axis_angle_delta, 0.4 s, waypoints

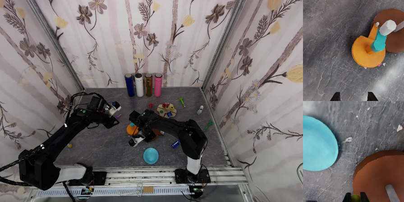R 200 -41 96, 0 -2 -100, 82 57 -2, 11. L 282 154 175, 33 -45 -83, -69 -72 12, 31. Camera -141 -59 877, 64 -1 -77, -2 -100 0

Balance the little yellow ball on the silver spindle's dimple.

right position: 5.6 0.0 2.2; rotation: 0.11 -0.06 -0.99 7.6; gripper: 0.8
left position: -1.4 -1.6 1.3; rotation: -0.55 -0.70 -0.46 13.7; gripper: 3.2
